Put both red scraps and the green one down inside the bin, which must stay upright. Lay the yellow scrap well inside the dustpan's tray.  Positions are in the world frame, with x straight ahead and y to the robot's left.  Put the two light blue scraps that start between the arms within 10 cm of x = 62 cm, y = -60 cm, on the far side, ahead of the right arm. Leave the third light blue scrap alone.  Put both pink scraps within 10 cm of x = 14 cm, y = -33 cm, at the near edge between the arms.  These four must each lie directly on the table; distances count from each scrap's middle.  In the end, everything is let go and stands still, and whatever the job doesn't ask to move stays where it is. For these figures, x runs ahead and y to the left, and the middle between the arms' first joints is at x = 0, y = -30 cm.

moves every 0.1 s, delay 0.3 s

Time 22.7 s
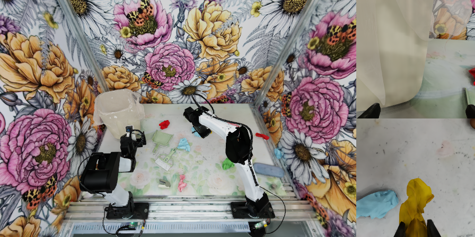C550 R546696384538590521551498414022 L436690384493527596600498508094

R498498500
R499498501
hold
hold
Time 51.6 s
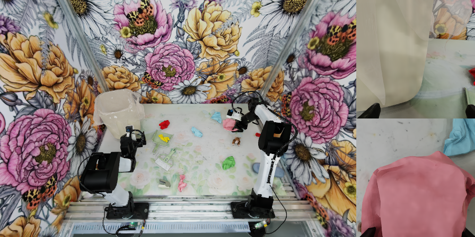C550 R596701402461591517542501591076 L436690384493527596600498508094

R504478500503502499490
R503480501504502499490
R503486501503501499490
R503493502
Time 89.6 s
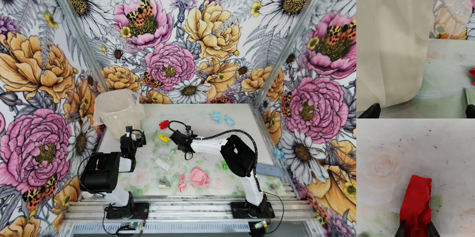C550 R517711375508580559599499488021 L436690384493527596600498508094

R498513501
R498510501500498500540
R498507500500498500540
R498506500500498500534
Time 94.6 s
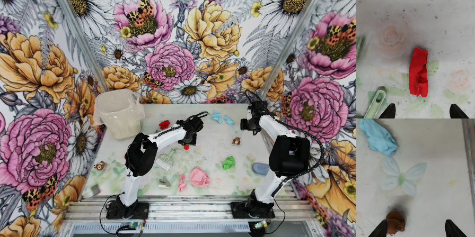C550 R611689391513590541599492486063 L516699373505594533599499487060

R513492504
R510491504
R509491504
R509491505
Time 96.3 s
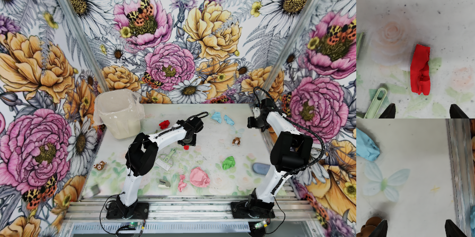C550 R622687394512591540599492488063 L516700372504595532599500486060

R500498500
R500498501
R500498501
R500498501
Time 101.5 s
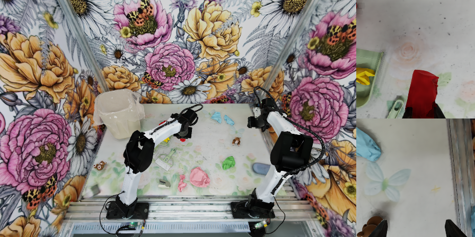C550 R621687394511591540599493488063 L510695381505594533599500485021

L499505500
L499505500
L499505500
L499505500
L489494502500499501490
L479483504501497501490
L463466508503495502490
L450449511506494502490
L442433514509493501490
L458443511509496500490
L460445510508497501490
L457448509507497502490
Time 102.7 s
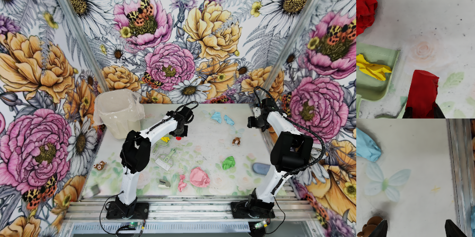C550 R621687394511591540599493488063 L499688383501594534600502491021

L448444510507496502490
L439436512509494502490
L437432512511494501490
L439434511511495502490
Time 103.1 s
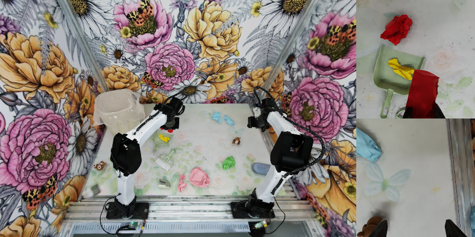C550 R621687394511591540599493488063 L487675387499592539600503496021

L439439510510496502490
L438444510510496502490
L437447510510496502490
L446456509509497501490
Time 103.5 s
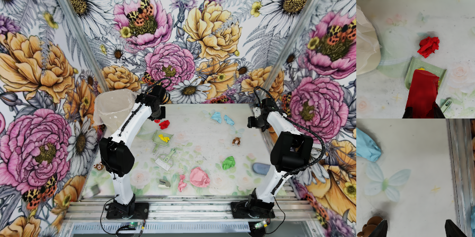C550 R621687394511591540599493488063 L468657393494588548600503506021

L455463508508499501490
L462471509507500500490
L474482507504501500490
L472487511504500500490
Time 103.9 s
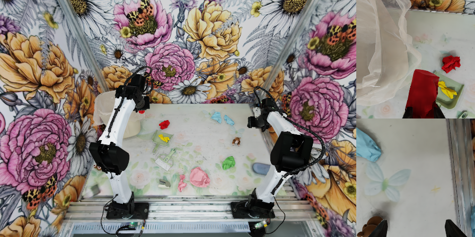C550 R621687394511591540599493488063 L448644397488583555599504515021

L468491514504500500490
L461490517506499500490
L468490514506500500490
L469490516507500499490
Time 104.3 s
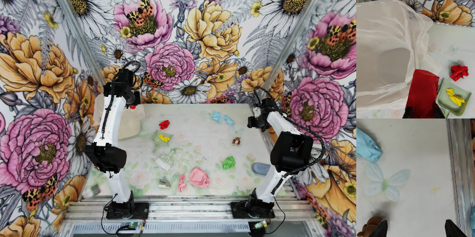C550 R621687394511591540599493488063 L439639399486580558598504517021

L469489521508500499490
L463489525510500499490
L467490522509500500490
L472501520505501499490
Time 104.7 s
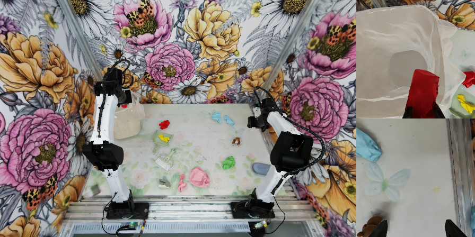C550 R621687394511591540599493488063 L427639401484580558598503521021

L475509521503501499490
L473518522501501498490
L478514518
L484518516499502499490
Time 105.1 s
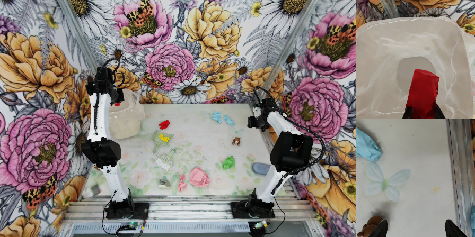C550 R621687394511591540599493488063 L417641405483579559597503525021

L492521514498503498490
L495528513496503498490
L495525510496502498490
L494532508494502497490
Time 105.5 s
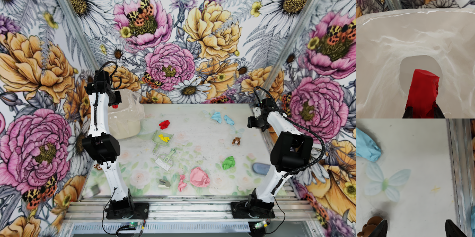C550 R621687394511591540599493488063 L411650408484583553597502526021

L494537506491502497490
L494544505489502496490
L495538504490501496490
L497536500490501496490
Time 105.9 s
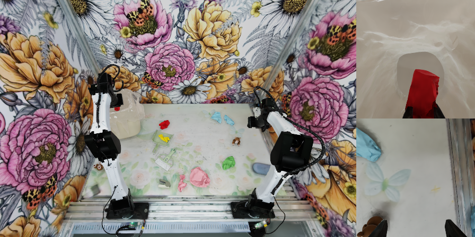C550 R621687394511591540599493488063 L411659410486587547597502525021

L497532497490501496490
L497535496488501495490
L497528497490501496490
L497533492488501495490
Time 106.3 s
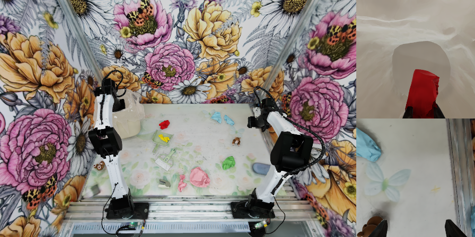C550 R621687394511591540599493488063 L411673410489593534597503524021

L498536485486501495490
L497538483485501494490
L495541482484500494490
L493541482485500494490
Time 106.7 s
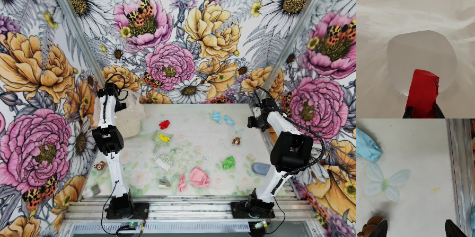C550 R621687394511591540599493488063 L411683409491597522597503524021

L493535482487500495490
L494522486491501496490
L495520489494501496490
L496522491496501497490
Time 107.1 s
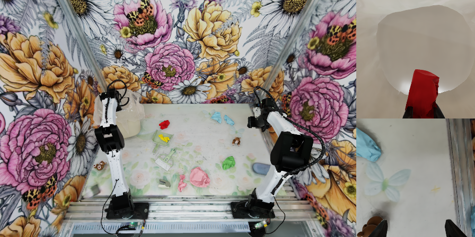C550 R621687394511591540599493488063 L409696405495600508597503524021

L495524492497500497490
L495515497
L493501504505500499490
L493497506506500499490
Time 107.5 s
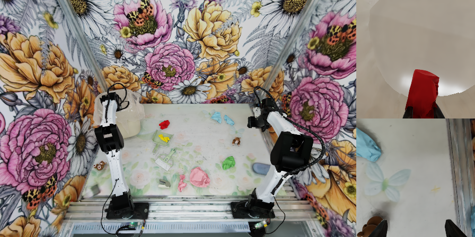C550 R621687394511591540599493488063 L409704401497600500597503523021

L494498503505501499490
L495495503506501500490
L495495503506501500490
L495493503506500500490
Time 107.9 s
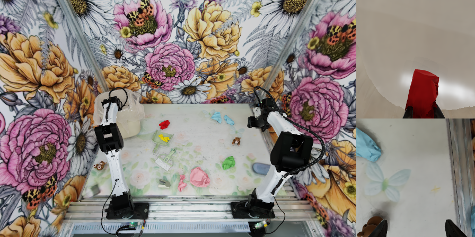C550 R621687394511591540599493488063 L408709402497600500597503524021

L495491503505500499521
L496491501504500499521
L496491500503500499518
L497491499
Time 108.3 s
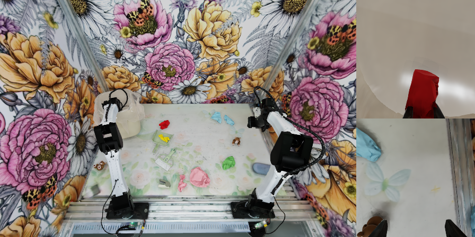C550 R621687394511591540599493488063 L407710403496600504597503523023

L497491498
L497491498
L498492499
L500494500
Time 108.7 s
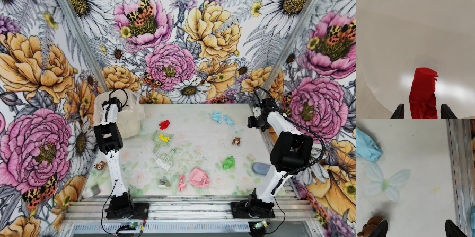C550 R621687394511591540599493488063 L407710403496600504597503523040

L502496501
L502498501
L502499501
hold
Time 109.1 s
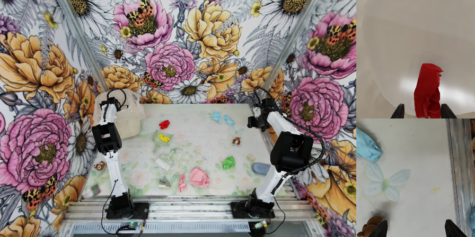C550 R621687394511591540599493488063 L406708402497600506597502524040

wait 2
L502492499498500499500
L503485497496500499500
L505475498497500499500
L507479497495500498500
L512483498498500499500
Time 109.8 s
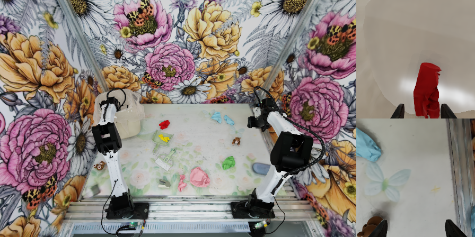C550 R621687394511591540599493488063 L406704402497600507597502524040

L515482503501500500500
L514473507507500501500
L509452515516499503500
L504431517524499505500
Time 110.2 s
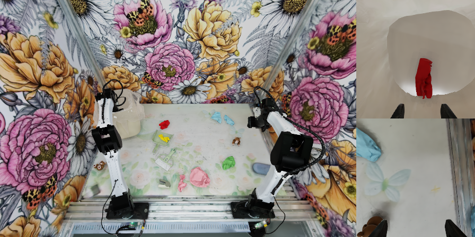C550 R621687394511591540599493488063 L407692405495599512597502523040

L500420517528498507500
L501419513528498507500
L501424513527499506500
L504430509525499505500
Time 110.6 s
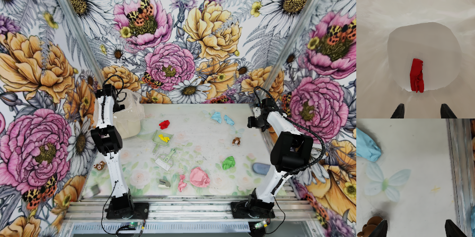C550 R621687394511591540599493488063 L409675407492595529597502523040

L505432507523499505500
L520439500520501505500
L533443495517504505500
L541462492511506504505
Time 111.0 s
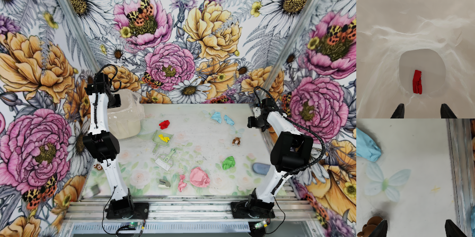C550 R621687394511591540599493488063 L410650406486584552597502523040

L541477492507506504505
L536495493502505503500
L523503499501502503500
L523506500500502502500
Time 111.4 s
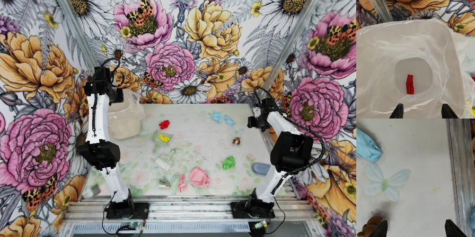C550 R621687394511591540599493488063 L423635401488577563599502515045

L526507498500502502500
L534507495500504502500
L528503498502503502500
L526504499502503502507
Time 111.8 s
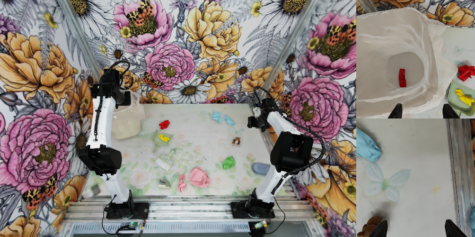C550 R621687394511591540599493488063 L433638396491580560599504509045

L527507499502502502507
L532512497501503502500
L528509500502502502500
L527508501502502501500
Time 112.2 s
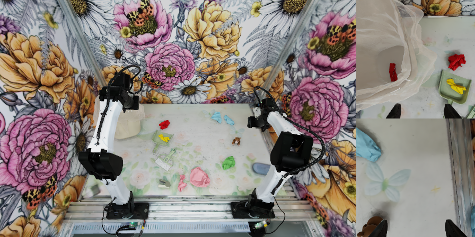C550 R621687394511591540599493488063 L444641391494581558600506502051

L527508501502502501500
L533512498501503501500
L528510500
L528510500502502501506
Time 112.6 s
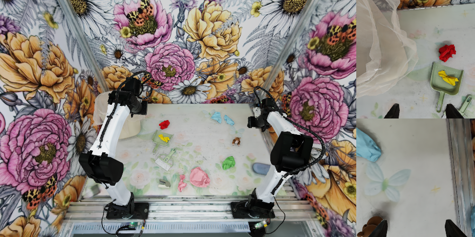C550 R621687394511591540599493488063 L454645387497583555600507495051

L529511500502502501506
L535513497501503501500
L529511500
L529511500502501501500
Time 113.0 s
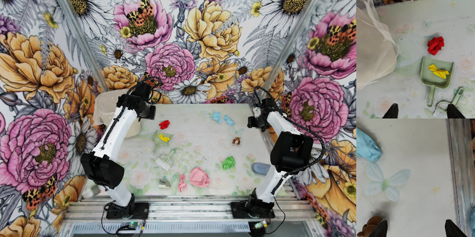C550 R621687394511591540599493488063 L464649383500585553599508488057

L530513499502501501500
L536515496501503501500
L529512499
L529512500502502500506
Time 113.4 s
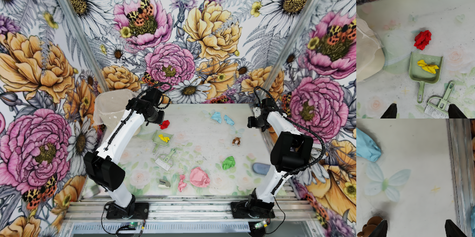C550 R621687394511591540599493488063 L475653379502586551598508482057

L531515500501502500506
L537519497500503500500
L532517499
L532521500500502501500
